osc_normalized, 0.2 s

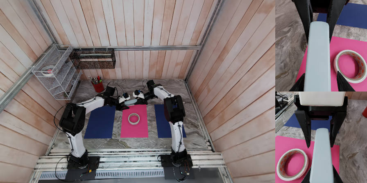R 398 -41 112, -13 85 -50, 99 16 2, 27. L 382 25 95, 12 -78 -61, -98 -18 4, 53. Camera -135 -60 890, 64 0 -77, -2 -100 -1

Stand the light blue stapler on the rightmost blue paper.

[0.009, 0.003, -0.003, 0.000, 0.005, 0.001, 1.00, 0.001, -0.002, 0.000, 0.000, 0.000, 0.000, -0.14]
